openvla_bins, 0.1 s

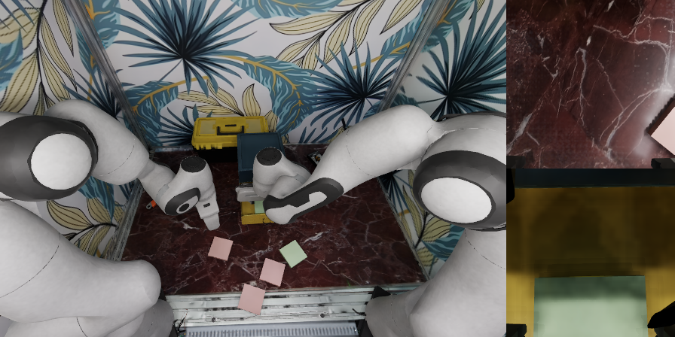R 42 123 864, -1 56 83, 100 -5 4, 76. L -172 164 868, -1 63 78, 41 71 -57, 76. Camera 872, 1 -63 -78

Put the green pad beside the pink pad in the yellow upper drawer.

128 128 128 128 128 128 255 128 128 128 128 128 128 255
